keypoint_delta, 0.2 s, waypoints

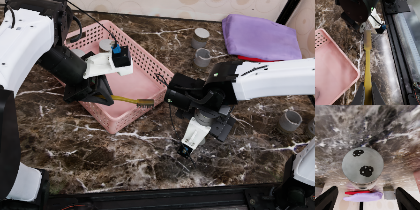R 249 635 498, 23 87 44, -87 -2 49, 89. L -9 510 432, 70 71 4, 5 0 -100, 10. Camera 703, 15 76 64, 98 -19 0

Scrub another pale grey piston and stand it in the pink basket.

R498532498512492504506494511 L500500500500500510501500490
